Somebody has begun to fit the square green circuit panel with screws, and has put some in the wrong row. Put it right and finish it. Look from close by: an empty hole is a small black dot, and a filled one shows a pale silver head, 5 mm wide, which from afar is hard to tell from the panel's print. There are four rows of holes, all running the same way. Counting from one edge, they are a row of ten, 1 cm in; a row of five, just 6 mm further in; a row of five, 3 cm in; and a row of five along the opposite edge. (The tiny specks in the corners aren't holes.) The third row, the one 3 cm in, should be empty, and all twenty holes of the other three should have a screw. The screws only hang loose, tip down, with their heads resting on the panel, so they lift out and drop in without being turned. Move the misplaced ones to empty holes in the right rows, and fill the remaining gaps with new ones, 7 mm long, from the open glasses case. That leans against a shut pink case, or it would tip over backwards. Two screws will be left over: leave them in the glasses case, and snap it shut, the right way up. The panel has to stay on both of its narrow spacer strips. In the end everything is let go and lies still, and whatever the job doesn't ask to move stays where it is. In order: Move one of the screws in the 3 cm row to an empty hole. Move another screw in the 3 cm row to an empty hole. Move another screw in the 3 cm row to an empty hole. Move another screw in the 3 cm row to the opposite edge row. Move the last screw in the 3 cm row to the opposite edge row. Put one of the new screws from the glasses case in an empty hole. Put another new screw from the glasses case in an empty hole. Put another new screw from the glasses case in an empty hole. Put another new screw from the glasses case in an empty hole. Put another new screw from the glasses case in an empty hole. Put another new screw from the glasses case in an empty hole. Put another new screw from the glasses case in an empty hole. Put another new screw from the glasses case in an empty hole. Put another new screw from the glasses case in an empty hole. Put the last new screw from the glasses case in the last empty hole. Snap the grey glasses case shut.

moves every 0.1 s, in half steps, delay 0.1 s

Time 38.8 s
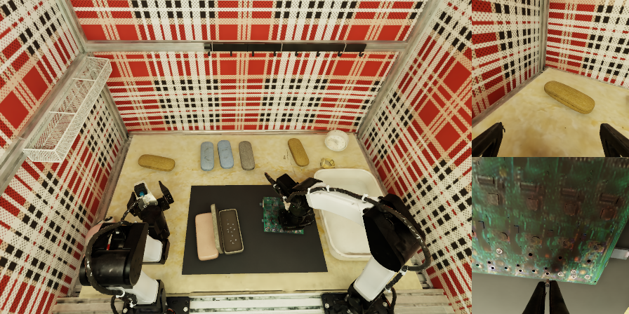C550 R557715348501600498599500511003 L429688371456507589589494545093

R496512503
R499512502
R499512502
R499510502
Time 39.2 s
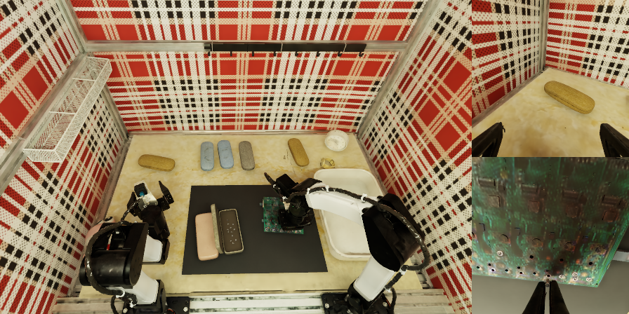C550 R557715349501600499599500511003 L429688371456507589589494545093

R499506502
hold
hold
hold
